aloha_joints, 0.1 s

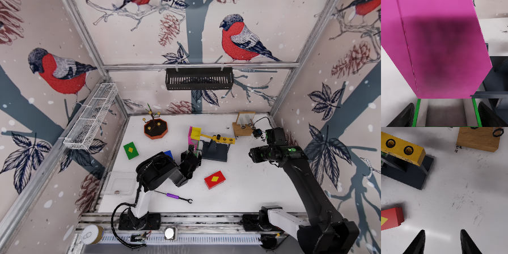R joints 4 64 63 -59 -5 -8, 272 -270 207, 49 13 -86, 23 -97 -2, 40. L joints -47 119 41 50 -34 -17, 375 44 35, 92 -14 -38, -15 -99 0, 74. Camera -121 34 899, 64 2 -77, 1 -100 -2
[-0.814, 2.075, 0.720, 0.872, -0.602, -0.292, 0.82, 0.068, 1.123, 1.100, -1.034, -0.092, -0.145, 0.45]

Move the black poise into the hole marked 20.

[-0.882, 1.986, 0.617, 0.880, -0.694, -0.330, 0.83, 0.312, 1.403, 1.383, -1.125, 0.063, 0.126, 0.44]
